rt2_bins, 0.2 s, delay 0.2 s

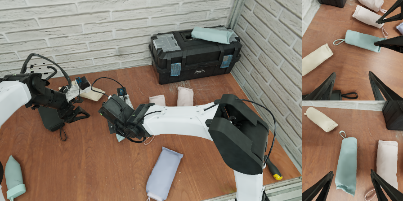R 375 2 92, 68 3 -73, 5 -100 1, 88. L 428 157 130, 20 -56 -80, -95 -30 -3, 77. Camera -41 -1 701, 61 -13 -78, -21 -98 0

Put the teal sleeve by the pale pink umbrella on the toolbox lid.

0 127 131 126 129 128 127 16 128 132 129 127 128 119 44
